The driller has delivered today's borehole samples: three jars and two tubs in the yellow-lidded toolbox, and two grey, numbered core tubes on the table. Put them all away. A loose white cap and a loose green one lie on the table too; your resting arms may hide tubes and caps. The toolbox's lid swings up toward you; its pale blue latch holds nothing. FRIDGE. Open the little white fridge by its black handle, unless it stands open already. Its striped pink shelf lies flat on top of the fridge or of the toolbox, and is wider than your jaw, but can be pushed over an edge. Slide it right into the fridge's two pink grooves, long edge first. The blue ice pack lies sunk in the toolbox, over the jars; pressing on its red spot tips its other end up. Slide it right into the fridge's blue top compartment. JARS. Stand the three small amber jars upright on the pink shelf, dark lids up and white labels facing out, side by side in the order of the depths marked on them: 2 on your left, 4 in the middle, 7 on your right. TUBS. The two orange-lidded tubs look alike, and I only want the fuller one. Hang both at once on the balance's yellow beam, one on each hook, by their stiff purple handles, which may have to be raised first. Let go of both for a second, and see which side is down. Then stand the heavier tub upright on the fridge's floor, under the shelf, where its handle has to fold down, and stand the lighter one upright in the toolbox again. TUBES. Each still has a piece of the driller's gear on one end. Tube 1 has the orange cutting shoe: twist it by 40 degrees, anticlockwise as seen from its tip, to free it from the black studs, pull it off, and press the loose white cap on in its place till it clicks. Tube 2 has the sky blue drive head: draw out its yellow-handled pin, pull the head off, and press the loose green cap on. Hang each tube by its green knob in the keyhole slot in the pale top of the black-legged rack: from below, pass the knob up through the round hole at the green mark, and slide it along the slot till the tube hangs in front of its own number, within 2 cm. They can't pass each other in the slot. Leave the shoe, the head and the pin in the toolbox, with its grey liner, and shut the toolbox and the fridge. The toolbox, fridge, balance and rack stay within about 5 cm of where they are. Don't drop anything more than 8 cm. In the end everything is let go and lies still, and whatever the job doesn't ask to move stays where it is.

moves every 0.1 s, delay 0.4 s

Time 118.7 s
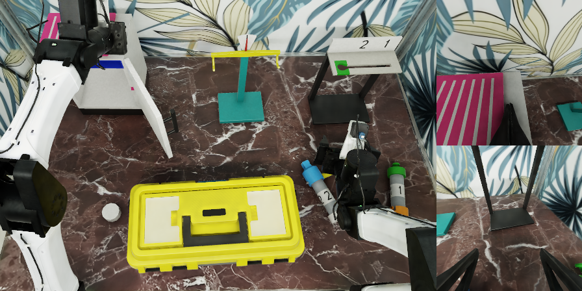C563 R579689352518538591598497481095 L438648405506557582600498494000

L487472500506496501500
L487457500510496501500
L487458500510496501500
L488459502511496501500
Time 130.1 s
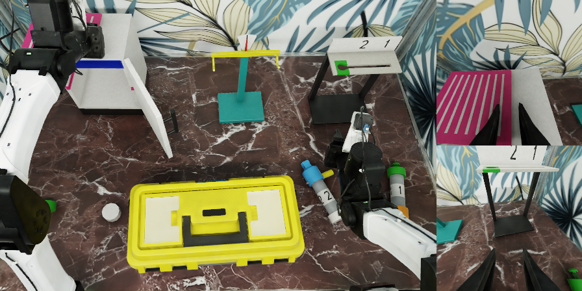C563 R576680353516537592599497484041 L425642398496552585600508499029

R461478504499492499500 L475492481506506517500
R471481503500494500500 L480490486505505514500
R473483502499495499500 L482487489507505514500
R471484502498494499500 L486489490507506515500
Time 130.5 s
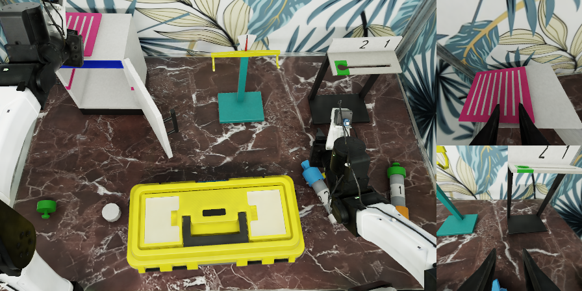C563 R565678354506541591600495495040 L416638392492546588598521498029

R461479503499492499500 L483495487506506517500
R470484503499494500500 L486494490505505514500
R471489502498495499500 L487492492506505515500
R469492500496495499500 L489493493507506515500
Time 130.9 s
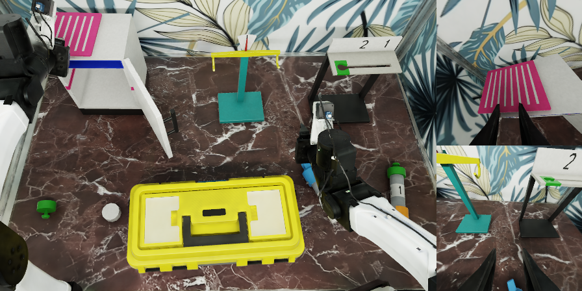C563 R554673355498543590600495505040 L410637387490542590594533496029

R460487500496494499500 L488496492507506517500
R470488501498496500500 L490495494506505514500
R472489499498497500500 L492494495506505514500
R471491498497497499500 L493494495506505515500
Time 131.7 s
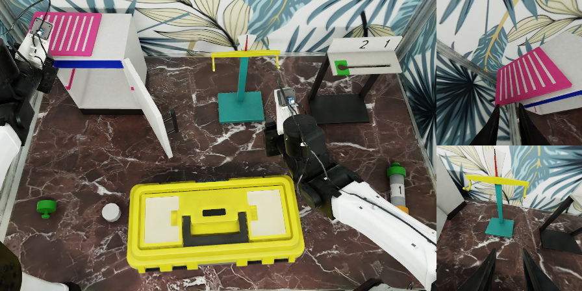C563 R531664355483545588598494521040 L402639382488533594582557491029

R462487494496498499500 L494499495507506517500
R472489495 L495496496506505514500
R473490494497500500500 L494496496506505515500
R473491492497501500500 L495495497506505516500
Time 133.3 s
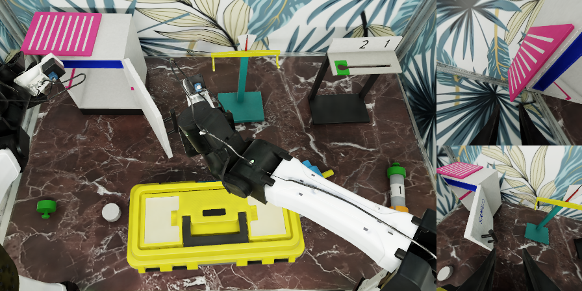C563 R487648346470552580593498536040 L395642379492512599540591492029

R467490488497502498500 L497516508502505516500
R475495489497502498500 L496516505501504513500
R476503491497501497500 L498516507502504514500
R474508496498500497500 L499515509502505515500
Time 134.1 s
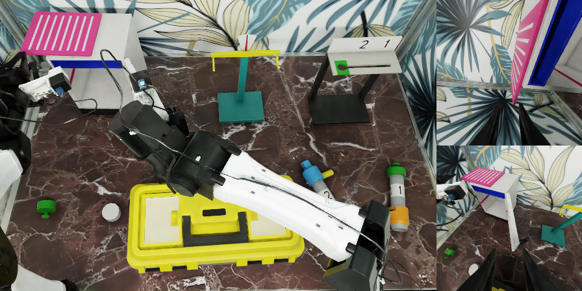C563 R465640340467555577592502539040 L394644381499503600514599497029

R488514507502496499500 L497500502502501503500
R486516509502496499500 L497503502
R485518508502496499500 L497504502
R486517507502496499500 L496506502
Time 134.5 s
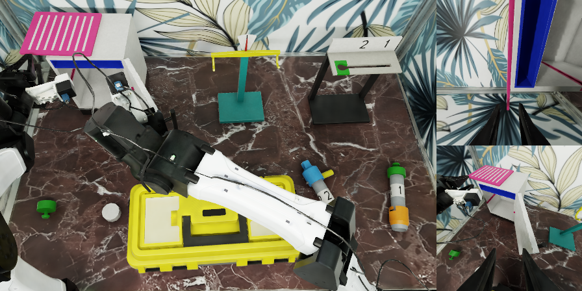C563 R457643340465556575591501541040 L394648383502502600504600498029

R489514508502497500500 L497506502
R490511508502497500500 L498503502
R491511509
R491512509 L500498501
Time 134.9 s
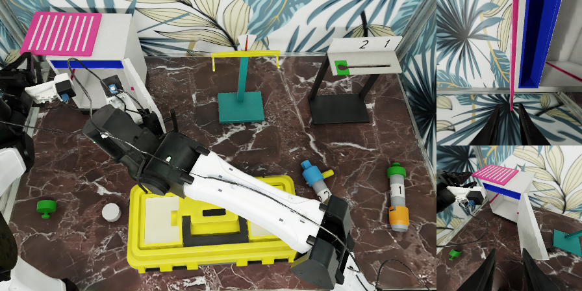C563 R453646341462555575589500545040 L394647383503501600502600499029

R493512508501498499500
R495509507
R497504506
R498504505
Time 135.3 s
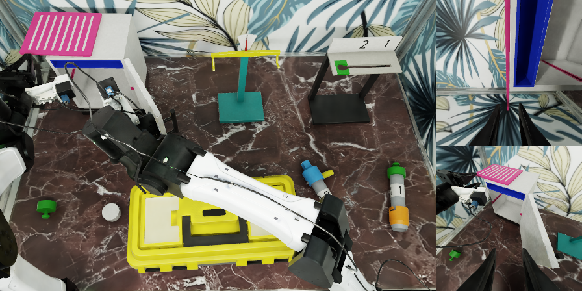C563 R451647342460554574588501547040 L394649384503501600501600499029

R498504504
R499505504
R499505504
R499505503
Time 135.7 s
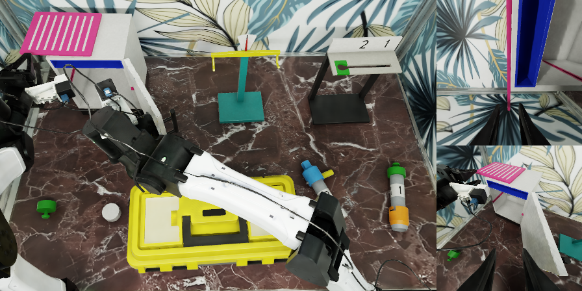C563 R450649343459554574587500549040 L394648384503501600501600499029

R499505502
R500503500
hold
hold
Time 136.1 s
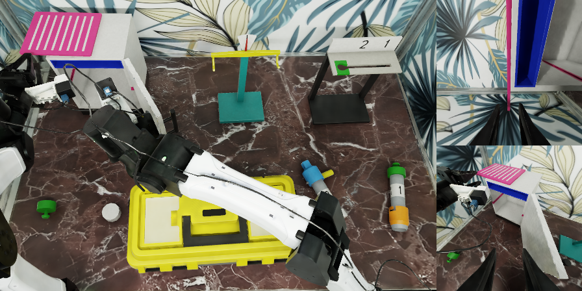C563 R449649344459553574587500549040 L394648384503501600501600499029

R500498500
R500498500
R500498500
R500498500
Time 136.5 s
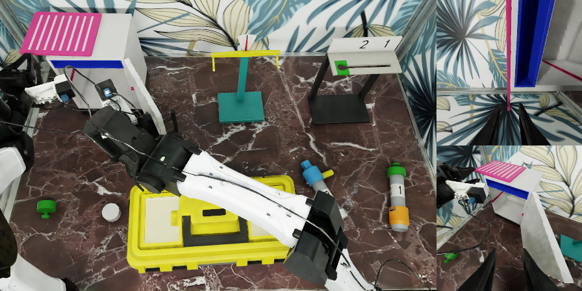C563 R449651344459554574587499549040 L394648384503501600501600499029

R500498500
R500498500
R500498500
hold
L501500506
L503500511500501500500
L504500514
L504501510
R500498500 L505502508500501500500
L505503508
L505503510
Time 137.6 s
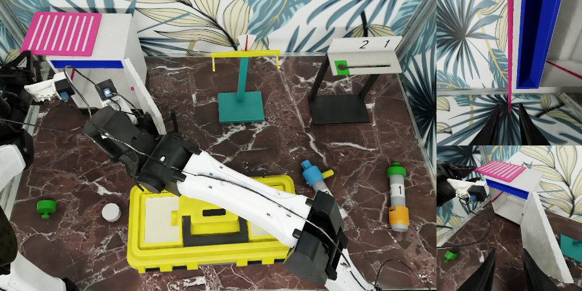C563 R449651344459554574587499549040 L393648386503500600501600500029

L505502510500502500500
L505500510
L505501507
L505501505
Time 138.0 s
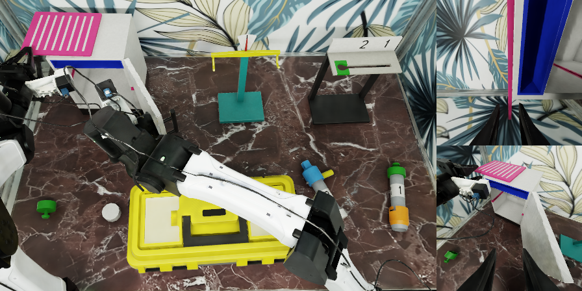C563 R449651344459554574587499549040 L393648389503500600501600500029

L506502502
L506502502
L505503501
L505503501
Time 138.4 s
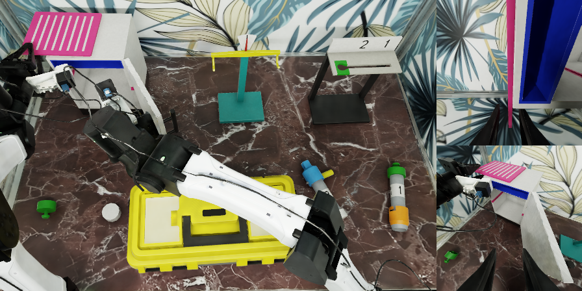C563 R449650344459553574587499549040 L393648391504499600501600501029

L504502501
L503502501
L501502500
L500502500
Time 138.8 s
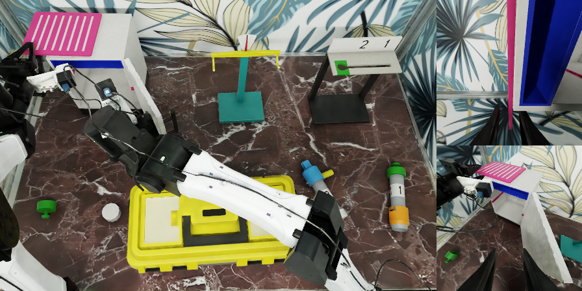C563 R449650344459553574587499549040 L393648392504499600501600501029

hold
hold
hold
hold
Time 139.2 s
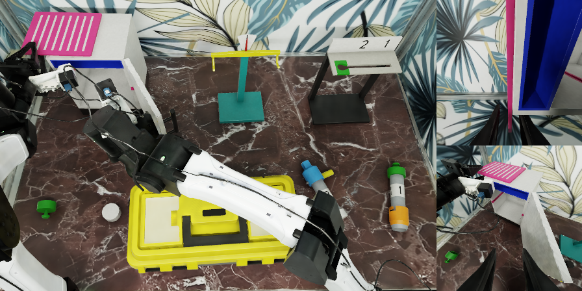C563 R449650344459553574587499549040 L394648392505499600501600501029

L499500500500500500471
L500500500500500500470
L500500500500500500489
hold
hold
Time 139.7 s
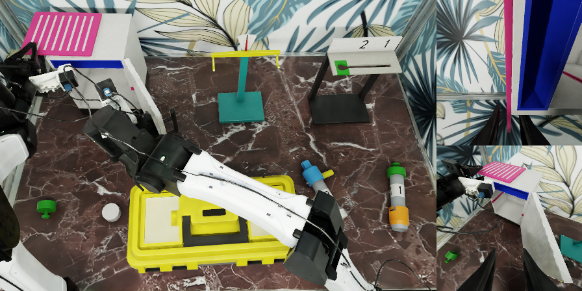C563 R449650344459553574587499549040 L394648392505500600501600500020

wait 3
L500490492
L500479485
L501478470
L503477457502501499496
L502478454504501500496
L502478454506501500496
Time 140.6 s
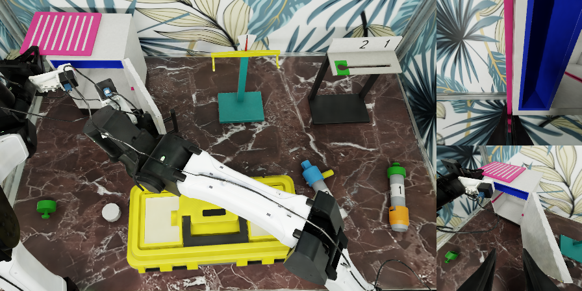C563 R449650344459553574587499549040 L394648392505500600501600500005

L504477454507502500496
L506476455507503500496
L508476455507504500496
L510475454507504500496
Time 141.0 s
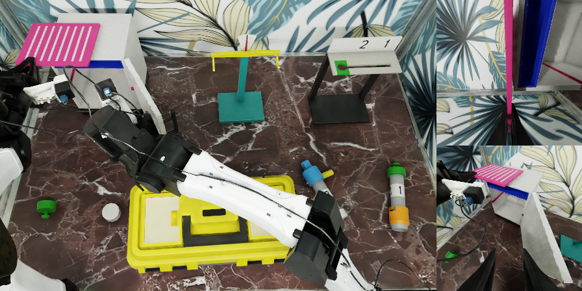C563 R449650344459553574587499549040 L395647381505504600502600496005

L512477456506504500496
L513482455506504500496
L514488455505504500496
L513494458504504500496
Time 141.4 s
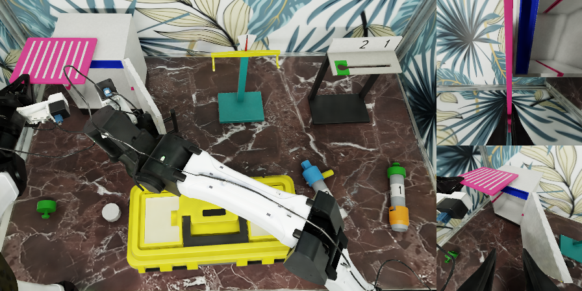C563 R449650344459553574587499549040 L396646368506503600503600496005

L514504465504503501496
L516512470505502501496
L515516475505501501496
L514516482506500503496
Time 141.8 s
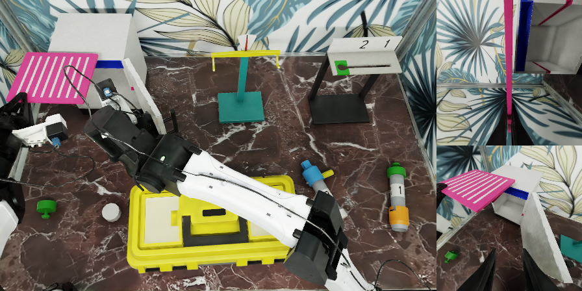C563 R449650344459553574587499549040 L399645355508502600504600498005

L512511489509499505496
L511508494511498506496
L510514496510497506496
L508515497511496506496
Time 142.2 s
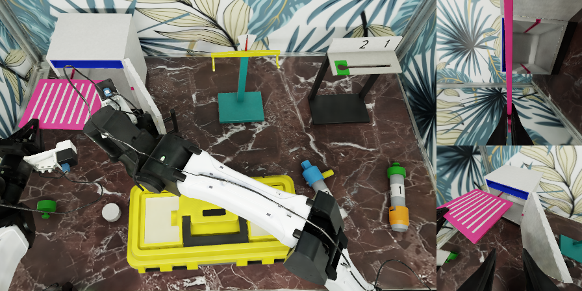C563 R449650344459553574587499549040 L403656346509507599507599492005

L506509497512496507496
L504501503513496507496
L502489508515497507496
L501483511516498507496
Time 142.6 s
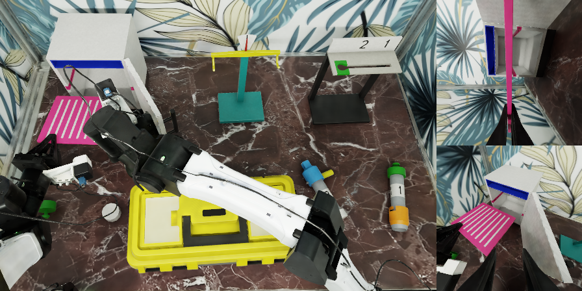C563 R449650344459553574587499549040 L407669344509510599507599490005

L500479509515498506496
L499474510514499506496
L499470512514500505496
L498473512512500504496
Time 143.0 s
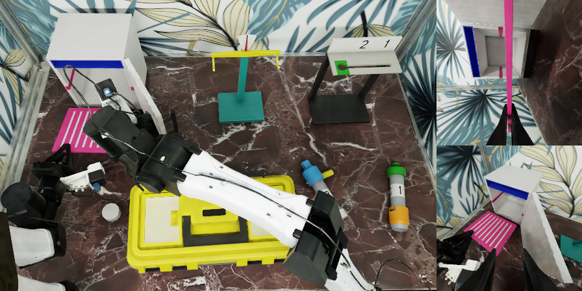C563 R449650344459553574587499549040 L410681345507512599506599488005

L499479511510501503496
L500482509508501503496
L501483510508501503496
L501482509508501503496
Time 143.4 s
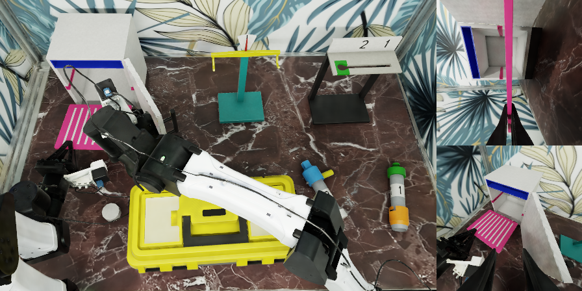C563 R449650344459553574587499549040 L410681348506508599504600492005

L501483506508501503496
L500483503508500503496
L500482501508500502496
L500481501508500502496
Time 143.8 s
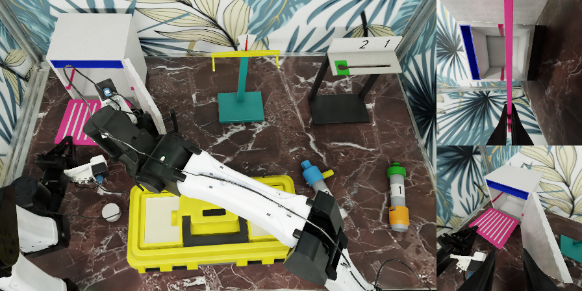C563 R449650344459553574587499549040 L410681351507507600503600493005

L501480501508500503496
L500480501508500503496
L500481501508500502496
L500484501507500502496
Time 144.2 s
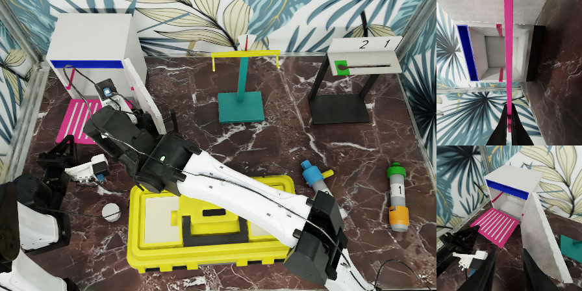C563 R449650344459553574587499549040 L410682352507508599503600492005

L500488501505500501496
L500491500503500501496
L500494500
L500495500
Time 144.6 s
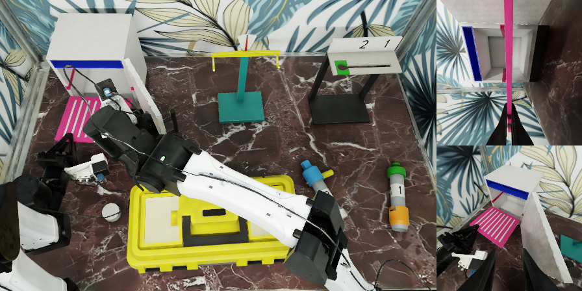C563 R449650344459553574587499549040 L410680352507504600502600496005

L500497500
L500498500
hold
hold
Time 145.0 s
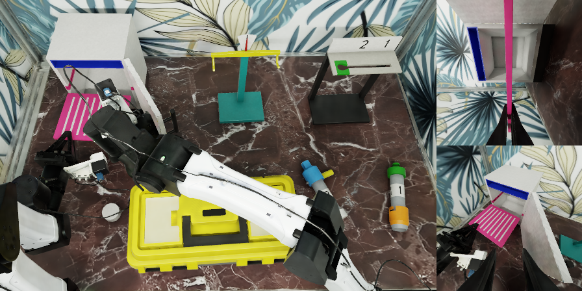C563 R449650344459553574587499549040 L410678352507501600501600499005

hold
hold
hold
L501500502
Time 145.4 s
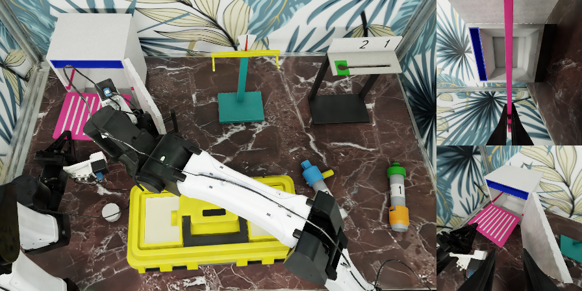C563 R449650344459553574587499549040 L410677352507501600501600499005

L501500504
L502500505500501500496
L502501505
L501504503
L501506502
L500507501
L500507501
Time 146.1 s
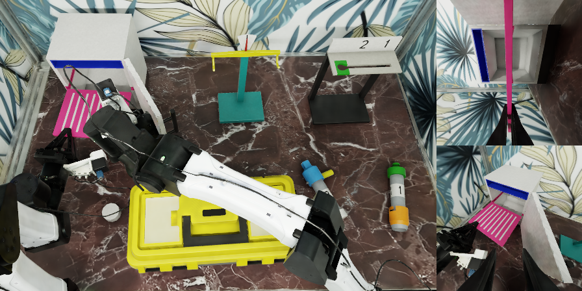C563 R449650344459553574587499549040 L410676353508499600500600501005

L500508501
L500508500
L500508500
L501508500
L500508500
L500508500
L500507500
L500506500
L500503500
hold
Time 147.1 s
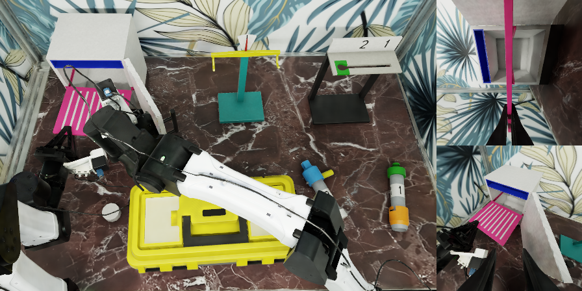C563 R449650344459553574587499549040 L411675354509498600500600502005

hold
hold
hold
L499500503
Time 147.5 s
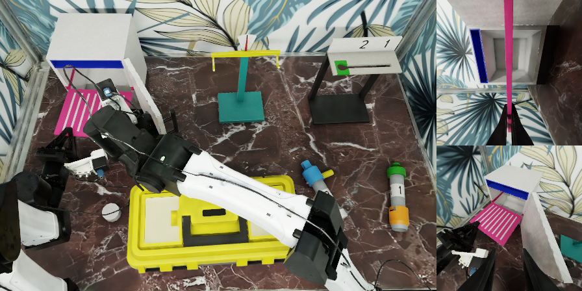C563 R449650344459553574587499549040 L410677354509500600501600500005

L499499505501500500496
L497499507
L495498508
L495498506502499501496
L496498504
L498498501
L498498500
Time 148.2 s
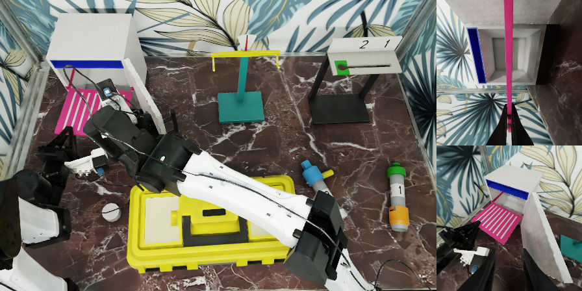C563 R449650344459553574587499549040 L410677355509500600501600500005

L498498500
L498498500
L499498500
L499497500
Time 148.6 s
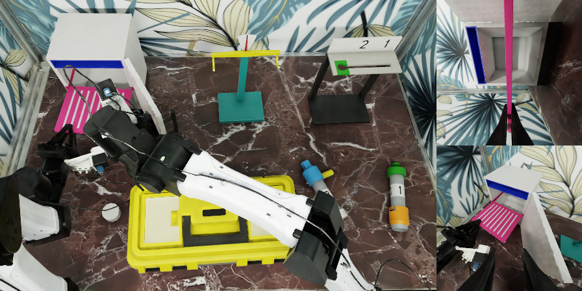C563 R449650344459553574587499549040 L410677357509500600500600500005

L499498500
L499498500
L499498500
L499498500
L499498500
L499498500
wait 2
L501498497
L502498495500500500496
L503498494
L504499491
L505498489499501499496
L506498489
L505497492
L504499494
L504501495
L504501495
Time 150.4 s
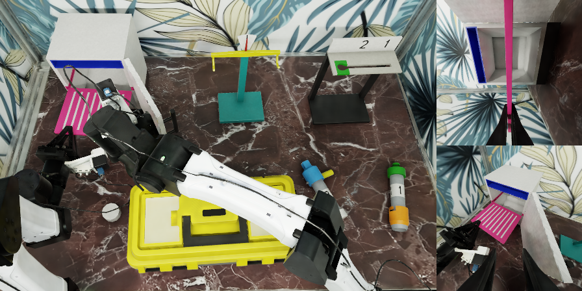C563 R449650344459553574587499549040 L410677355508500600500600500005

L504501496
L504500496
L503500497
L502501498
L502503499
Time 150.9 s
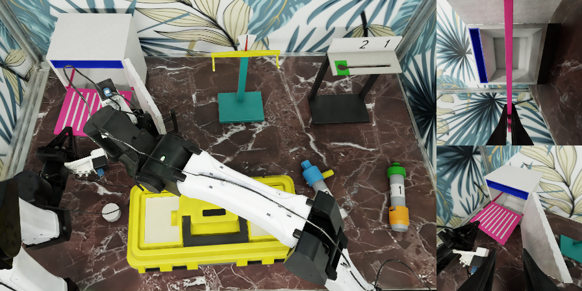C563 R449650344459553574587499549040 L410677354508499600500600501005

L501504499
L500503500
hold
hold
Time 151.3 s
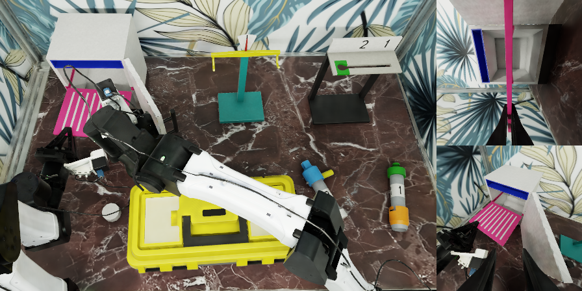C563 R449650344459553574587499549040 L410676354508499600500600501005

hold
L500500502
L500500505
L500500507501500501496
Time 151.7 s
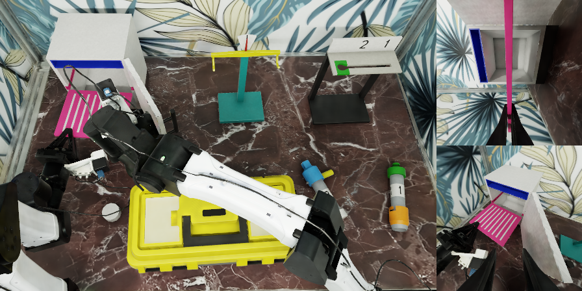C563 R449650344459553574587499549040 L410677353508500600501600500005

L498500509
L496501509
L494502509
L495502507
L497502505
L498502504
L498502504
